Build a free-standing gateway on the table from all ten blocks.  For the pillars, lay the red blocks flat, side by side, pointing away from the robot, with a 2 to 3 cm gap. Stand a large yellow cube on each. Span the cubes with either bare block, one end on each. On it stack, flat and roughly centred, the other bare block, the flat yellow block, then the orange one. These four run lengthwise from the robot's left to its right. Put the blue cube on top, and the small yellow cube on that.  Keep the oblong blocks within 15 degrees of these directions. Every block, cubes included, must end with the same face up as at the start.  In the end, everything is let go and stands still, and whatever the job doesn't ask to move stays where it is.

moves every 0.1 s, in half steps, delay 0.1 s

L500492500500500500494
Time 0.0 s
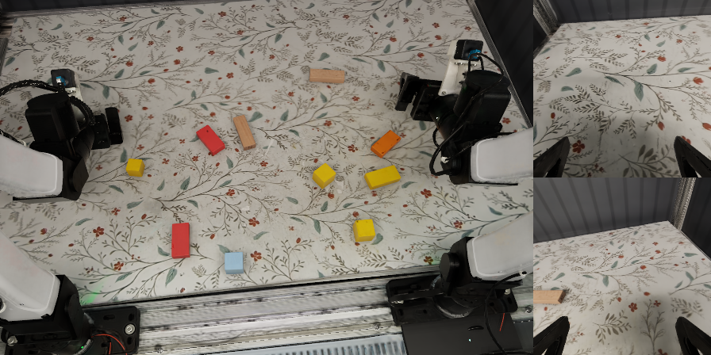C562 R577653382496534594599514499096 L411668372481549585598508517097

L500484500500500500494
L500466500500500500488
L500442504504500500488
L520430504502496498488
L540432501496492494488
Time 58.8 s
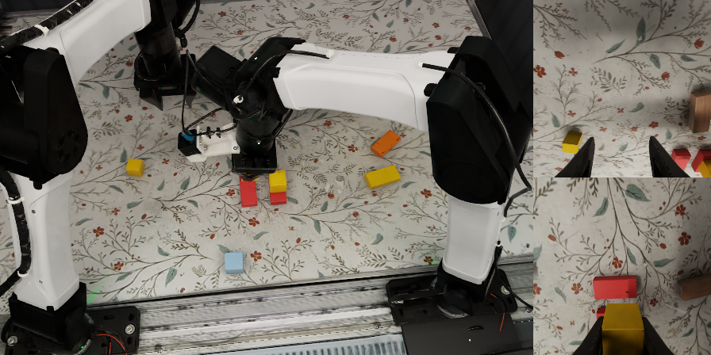C562 R492660336486599499495500600030 L458658368500600499600500510051

R497496486496494502500
R497494486496494502500
R497494486496494502500
R499494486
R501496490
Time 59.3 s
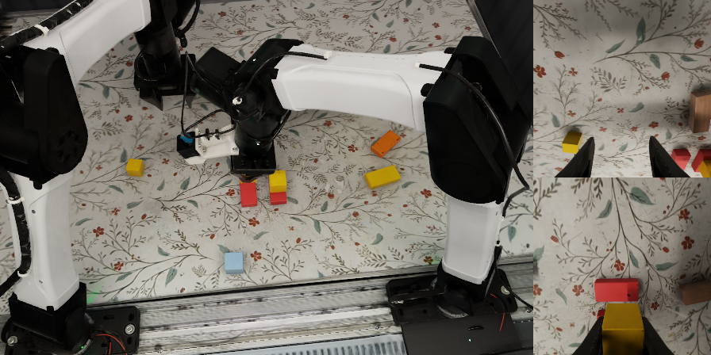C562 R491660335485599498493501600030 L458658368500600499600500510051

R502496494
R504496496
R504496498
R504496498
R502496500
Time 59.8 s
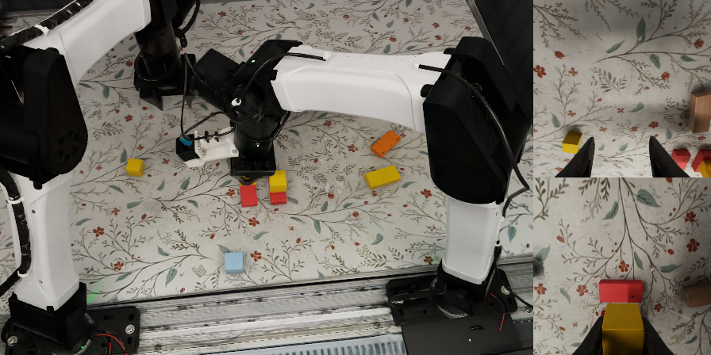C562 R491660334485599497492502600030 L458658368500600499600500510051

R500496500
R500496500
R500496502
R500496502
R500496502
R500496502
R500496502
R500496502
R498508500
R498518500
R496528498
R492532501
R490526503
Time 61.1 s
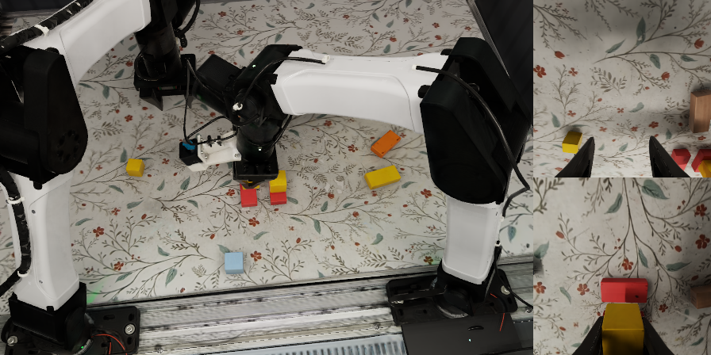C562 R493662333487599496492503600030 L458658368500600499600500510051

R488526505
R488526505
R490526503
R490528503
R492532501
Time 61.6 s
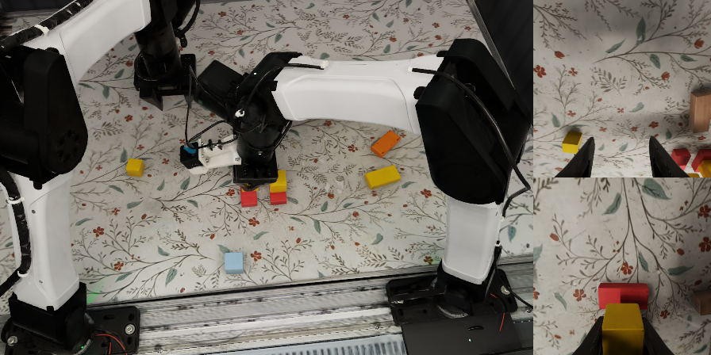C562 R492665334485599497491502600030 L458658368500600499600500510051

R492532501
R494534502
R494532502
R494532502
R494528502
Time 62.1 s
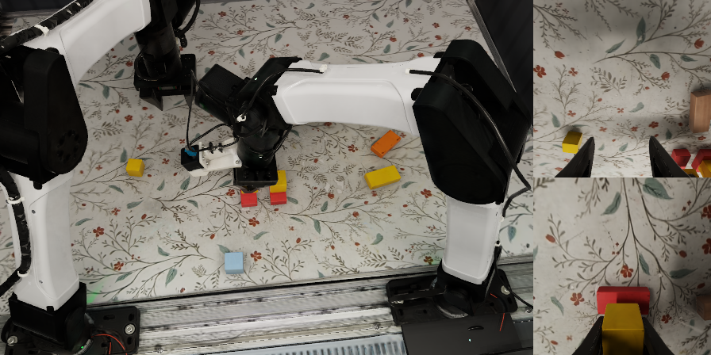C562 R492667334484599497491501600030 L458658368500600499600500510051

R494526502
R496526502
R496526502
R498524500
R498516500
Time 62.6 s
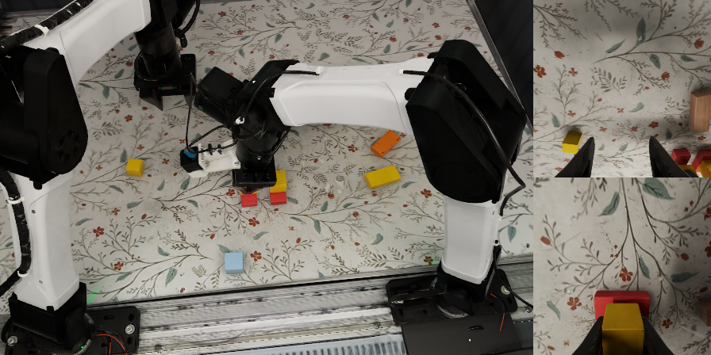C562 R491669334484599497491502600030 L458658368500600499600500510051

R498506500
hold
hold
hold
hold
R500498502500502500526
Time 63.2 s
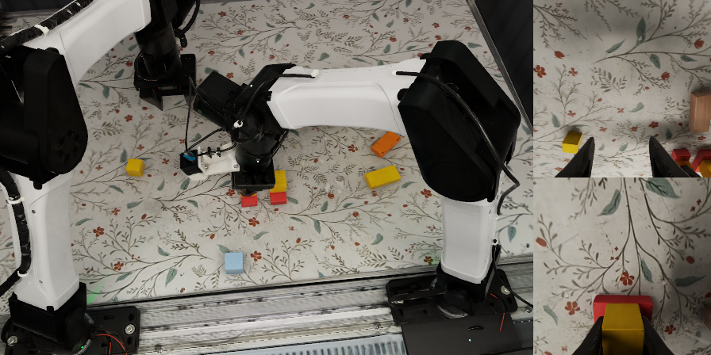C562 R491670334485599497491502600030 L458658368500600499600500510051

R502496502500502498526
R502484502500502500516
R502470500
R500448502
R500428502
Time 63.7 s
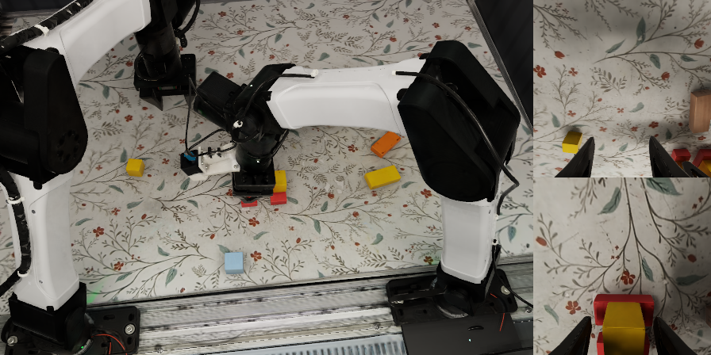C562 R491670333486599496492503600055 L458658368500600499600500510051

R498408502
R504400498
R515392507
R527388518502502504500
R545404540502504506500
